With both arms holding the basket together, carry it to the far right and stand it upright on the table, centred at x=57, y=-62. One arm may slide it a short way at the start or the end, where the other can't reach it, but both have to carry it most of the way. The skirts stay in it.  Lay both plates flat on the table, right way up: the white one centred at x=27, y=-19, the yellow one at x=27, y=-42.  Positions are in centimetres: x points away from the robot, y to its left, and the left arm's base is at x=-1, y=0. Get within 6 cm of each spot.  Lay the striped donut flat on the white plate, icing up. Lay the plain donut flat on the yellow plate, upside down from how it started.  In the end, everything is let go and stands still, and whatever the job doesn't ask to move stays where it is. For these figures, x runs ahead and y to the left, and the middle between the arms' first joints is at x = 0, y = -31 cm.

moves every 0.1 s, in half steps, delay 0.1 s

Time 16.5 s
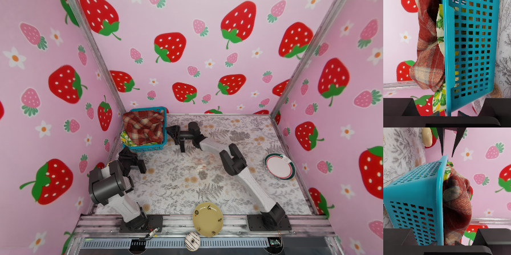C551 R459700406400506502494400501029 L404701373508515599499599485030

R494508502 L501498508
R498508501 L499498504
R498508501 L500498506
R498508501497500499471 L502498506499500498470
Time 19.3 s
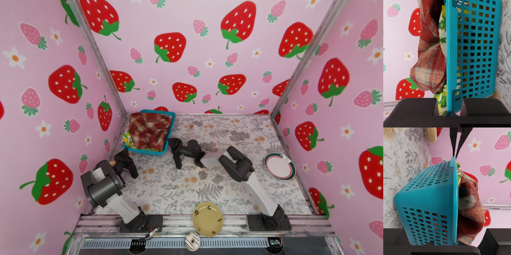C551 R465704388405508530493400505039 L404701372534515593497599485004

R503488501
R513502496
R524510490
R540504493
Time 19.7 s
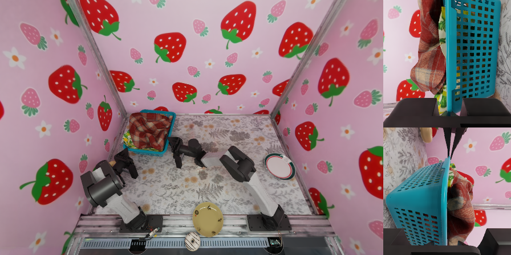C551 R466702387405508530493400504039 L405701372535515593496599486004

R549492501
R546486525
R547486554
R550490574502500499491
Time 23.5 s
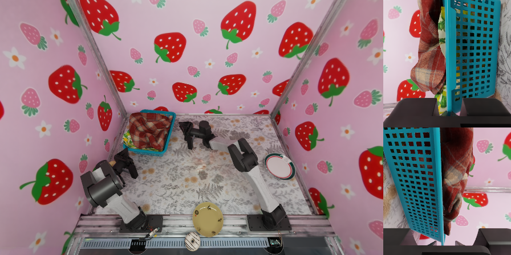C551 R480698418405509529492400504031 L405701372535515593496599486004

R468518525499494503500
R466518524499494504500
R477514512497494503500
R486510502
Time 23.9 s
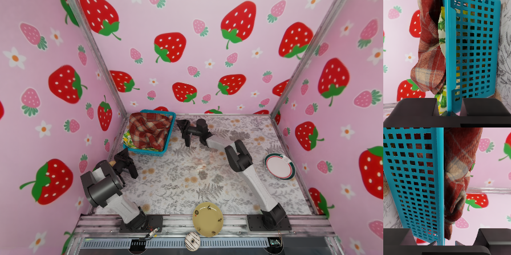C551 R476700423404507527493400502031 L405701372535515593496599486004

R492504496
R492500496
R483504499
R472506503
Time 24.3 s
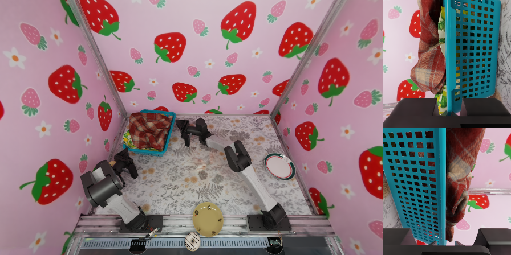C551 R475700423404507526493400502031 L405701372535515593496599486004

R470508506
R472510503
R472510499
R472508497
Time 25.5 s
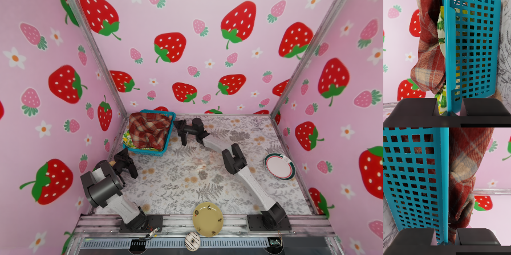C551 R470702425404507526494400504003 L404700372534515593496599486004

R496498495
R497498497
R497488497 L502494499501502497497
R497478497 L502484499
R499462496 L504466499507502496497
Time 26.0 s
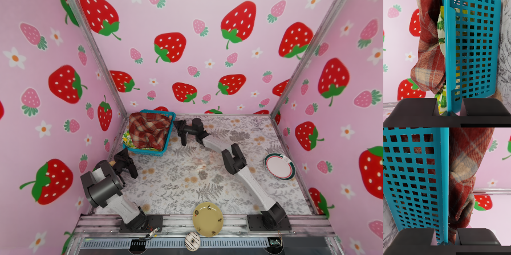C551 R470702425404507526494400504003 L404700372534515593496599486004

R501442496501500502497 L504450499509502495497
R506422492 L508436499513502494497
R511404490504500505497 L512426498513504496497
R522390489508500506497 L520426498513506496498
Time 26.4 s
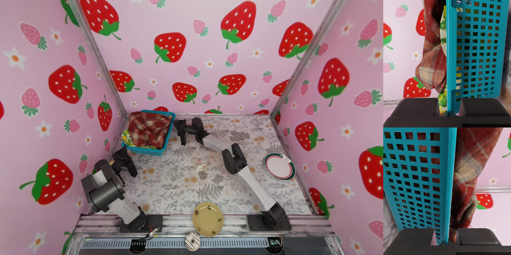C551 R470701425404508527494400508004 L404694372533510594498599490003

R530376488511502507497 L526428496513508494498
R537366490515502508497 L530438496511508494498
R542356493520504508496 L533446498511508496498
R535360497524502509496 L527462499508508498498
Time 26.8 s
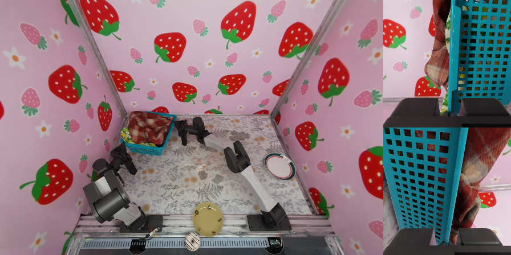C551 R471700422404511527493401514004 L406685371533504594500600495003

R526362502527502510496 L524476503506508500497
R520364504529500512496 L520482504505508503497
R518368505529500512496 L518486505503508503497
R518366505529500512496 L518486505503508503497
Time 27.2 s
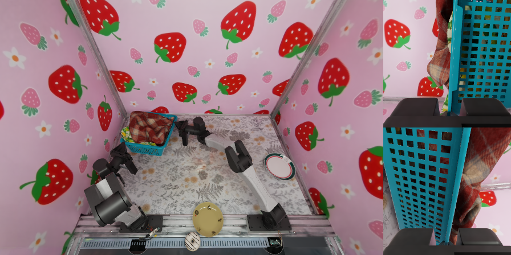C551 R473699421405512528492402517005 L407682370533502594503600497003

R518366505528500510496 L518484505505508503497
R516370503528500510496 L516486505505508503497
R511388501524498509496 L511490503503506503497
R503418495517496507496 L505494503
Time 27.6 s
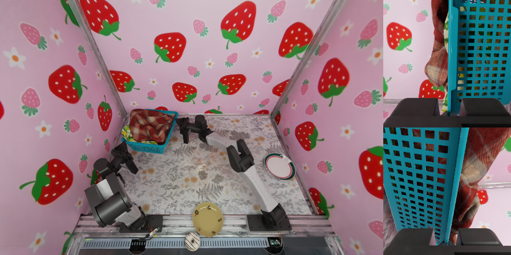C551 R475690422405508530495401510005 L409681371535501594502600498003

R498458492509496503496 L501494502
R494490494 L496496501
R494502496 L494498502
R494502496 L494498502
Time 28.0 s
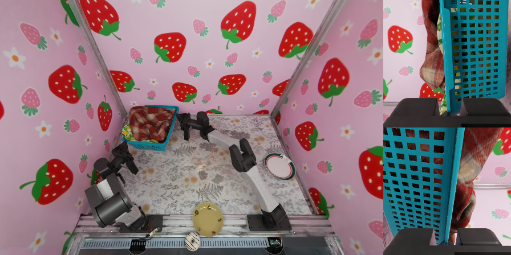C551 R476682423405504531497400504004 L410680371537501593502600498003

R495502497 L494496502
R495502497 L494496502
R495500497 L494496502
R495502497 L496496501
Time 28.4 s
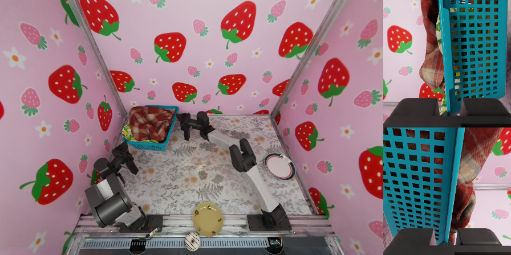C551 R476682423405504530497400504004 L410680371537501593502600498003

R495500497 L496496501
R495500497 L496496501
R495500497 L496496501
R495502497 L496498501
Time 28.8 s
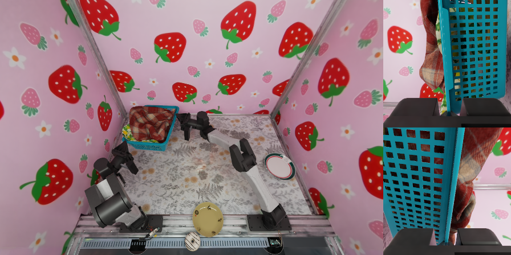C551 R476682423405504530497400503004 L410680371537501593501600499003

R497504497
R497506497
R497506497
R516508497497502499496 L512500504500502500497
R536508494497504499496 L528500508500504500497
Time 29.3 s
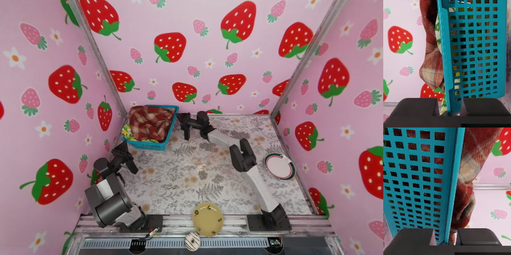C551 R476681423405503530497400503004 L410680371537501593501600499004

R560510491497508499496 L546500512500508500497
R581506490497510497496 L564502515500510500497
R591492489499512498496 L572502514499512498497
R595482488502514499496 L578504512499514498497
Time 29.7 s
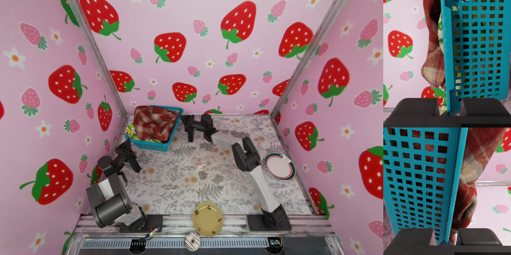C551 R485685422406504533497400505004 L415679374540500592500600500004

R594484486502514499496 L577508510497514497497
R594492484499514498496 L577512510497512497497
R594500484497514499496 L577512510497512497497
R594504484497514499496 L577514510495512497497
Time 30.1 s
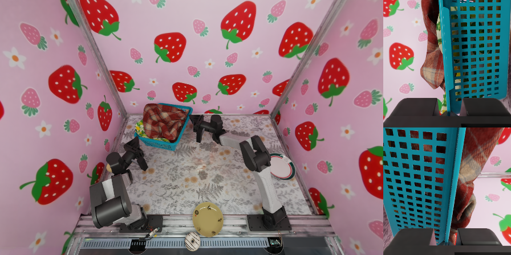C551 R499682421408503539498400503004 L427678377547500589499600500004

R593506482497514499496 L577514510495512497497
R593506482497514499496 L578514512495512497497
R595506481497514497496 L578510512497512497497
R596506483497514497496 L579510516497514499497
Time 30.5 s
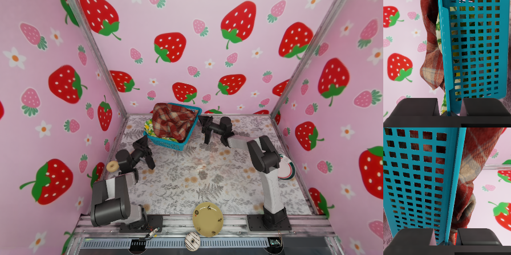C551 R514682419411503545499400503004 L439679380552500586499600500004

R596506483497516499496 L580510518497514499497
R598508485499516498496 L581510522497514499497
R597512483497516499496 L581508522497514499497
R597514481495516497496 L580508524497514499497
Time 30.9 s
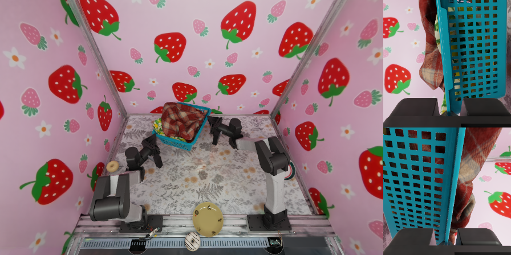C551 R528681417414502551499400503004 L451679383557501582499600499004

R597514481495516497496 L580508524497514499497
R597512481497516497496 L581510524497514499497
R597514481497516499496 L581510522497514499497
R596514479497516499496 L583510521497514499497
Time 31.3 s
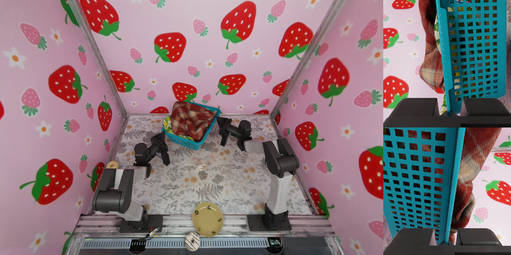C551 R542680416418502557500400503004 L463679387563501577499600499004

R596516479497516499496 L583510521497514499497
R598518478495516497496 L583510523497514499497
R598518478495516497496 L585510522497514499497
R597518476496516499496 L585512522496514499497
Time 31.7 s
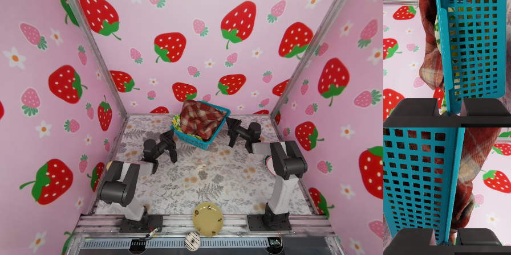C551 R557680414422502562500400502004 L476678391569501573499600500004

R595518475496516499496 L587512522496514499497
R593522476493516498496 L587514522496514499497
R593522476493516498496 L587518522496514499497
R595522475496516499496 L589520521494514500497
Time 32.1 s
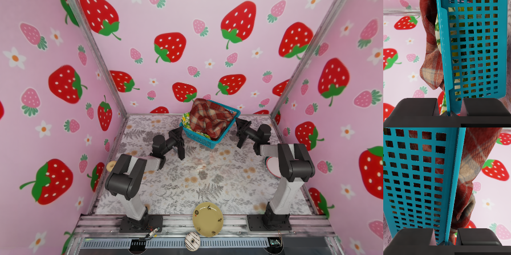C551 R571679412426501568500400502004 L489677395574500568499600501004

R594524473494516500496 L589520521494514500497
R592526474494516500496 L591520521494514500497
R592524474494516500496 L592518523494514502497
R592524474494516500496 L592518523494514502497
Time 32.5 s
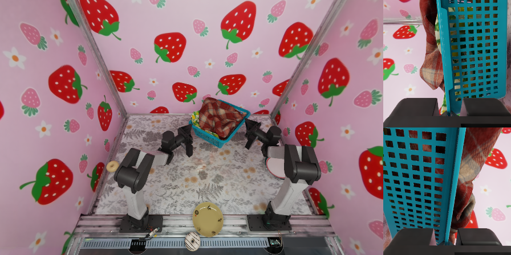C551 R586679411431501573500400502004 L502677399578500562499600501004

R592522472494516500496 L593518520496514499497
R592522472494516500496 L591518521496514499497
R590522473494516500496 L593520520494514502497
R590526473494516500496 L593522520494514502497
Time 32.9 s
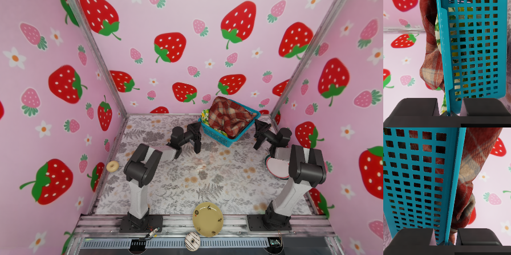C551 R600679409437501578500400502004 L516677404583500556499600501004

R588528473494516502496 L591524521496514501497
R588532473494516502496 L591528521496514501497
R583540477494516502496 L588536517494514502497
R579552478492514502496 L583542517494514502497
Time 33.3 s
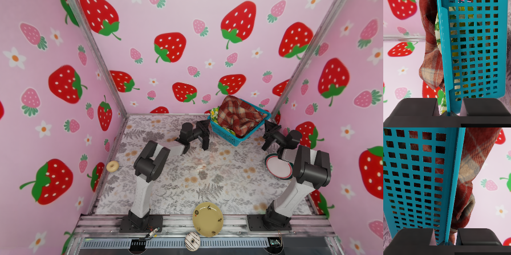C551 R614678406443500582500400500004 L530677408586500550499600501004

R568570482489512504496 L571556512494512502497
R557588488487510506496 L562566509494512502497
R537602492485508505496 L542582501493508504497
R525608494484508503496 L528586495491506505497
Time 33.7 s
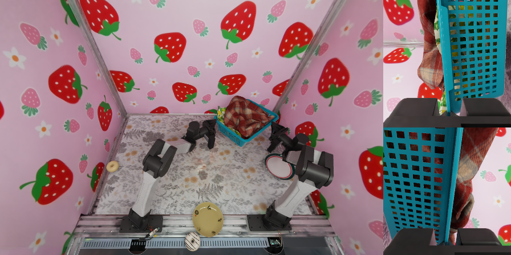C551 R624681404446499584499400499004 L540682412589500546499600501004

R516608492484506503496 L520584491494504506497
R514608491485508501496 L518580490494504506497
R513608489484508501496 L517580488494504506497
R513604487484508501496 L515578487494504506497
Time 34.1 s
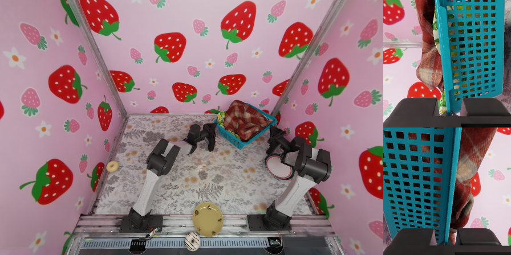C551 R625690405446502584499400501004 L541691413589503546497600498004

R514590485485508501497 L514566485496504506497
R513584483488508502497 L514560485496504506497
R511580484488508502497 L513556483497504505497
R511584484484508503496 L513558483495504504497
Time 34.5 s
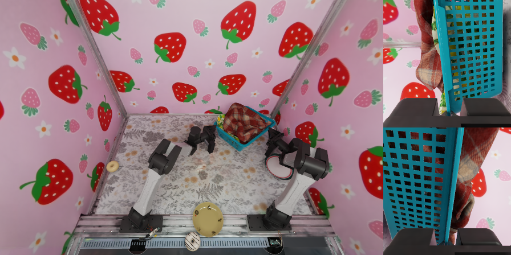C551 R625695405446503584497400501004 L541696413589505546496600498004

R511578484484508503496 L513556483495504504497
R511572484485508505496 L513552483493506504497
R511570484485508505496 L513548483493506504497
R511568484485508505497 L513544481493506504497
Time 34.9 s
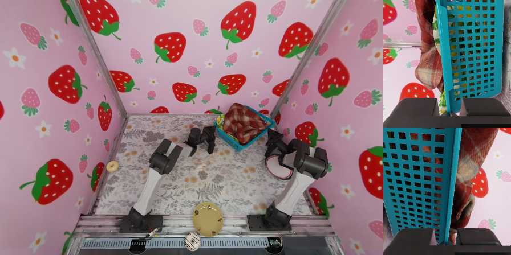C551 R625697405446503584496400501004 L541698413589504546495600499004

R511566484485508505496 L513544481492504502497
R511554484485508507540 L513532483492504502540
R510536484485508507540 L513518483492504502540
R511522488489508506537 L511512484492504502537
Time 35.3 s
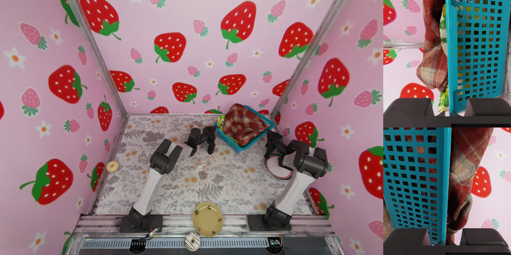C551 R625700405446505584496400503022 L541699413589504546495600500022

R511518490489508506515 L506512487492504502515
R511518490488508508500 L498514494490502501500
R511518490488508508500 L493514498490500501500
R512518492490510508500 L493514498490500501500
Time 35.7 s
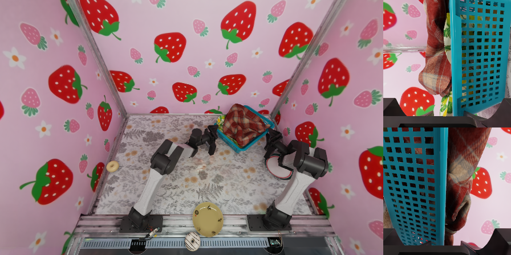C551 R624700404446505584495400503049 L543699411590505544495600501048

R512518492490510508500 L493512498490500501500
R513516494490510508500 L493512498490500501500
R513512496492508507500 L493508498492498501500
R511506496496506506500 L492504501494498500500
